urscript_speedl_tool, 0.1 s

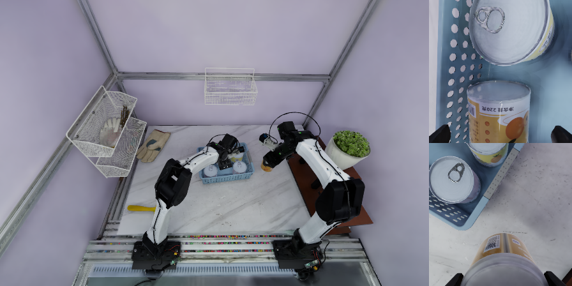R 280 719 486, -23 94 24, 74 1 67, 66. L 58 802 563, 11 85 52, 27 48 -83, 88. Camera 892, 1 77 63, 100 -1 0

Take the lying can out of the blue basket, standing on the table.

speedl(in_tool([0.000, 0.000, 0.000, 0.00, 0.00, 0.00]), a=5) # right
rq_move(100) # right
speedl(in_tool([-0.014, -0.001, 0.093, 0.00, 0.00, 0.00]), a=5) # left
rq_move(0) # left
